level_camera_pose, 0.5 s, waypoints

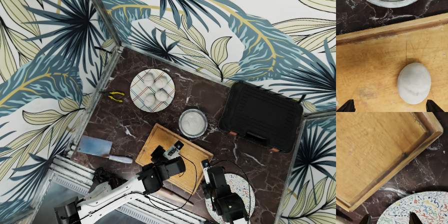R 191 800 -198, -3 100 7, 94 1 34, 38. L 3 799 -82, 22 94 28, 76 1 -65, 79. Camera 909, 0 99 15, 100 0 0
R548700201497600507594501534038 L501700230522594528576501435079

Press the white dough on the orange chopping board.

R542700204497600507593501536008 L492697246522593529578501437079
